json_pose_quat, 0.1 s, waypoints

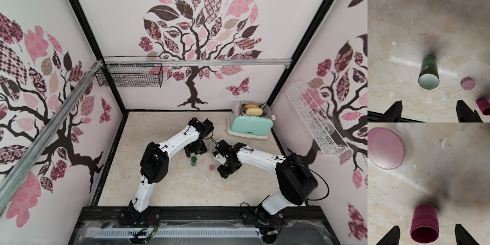R 211 -163 39, -2 -2 -100, 56 -83 0, 64. L 285 21 123, -1 2 -100, 28 -96 -2, 64. Camera -124 72 885, 65 1 -76, 0 -100 -2
{"right": {"position": [0.211, -0.163, 0.039], "rotation": [0.005, 0.956, 0.293, -0.011], "gripper": 0.064}, "left": {"position": [0.285, 0.021, 0.123], "rotation": [0.008, -0.990, -0.140, 0.004], "gripper": 0.064}}

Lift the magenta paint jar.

{"right": {"position": [0.209, -0.162, 0.035], "rotation": [0.005, 0.955, 0.295, -0.013]}, "left": {"rotation": [0.006, -0.990, -0.140, 0.007]}}
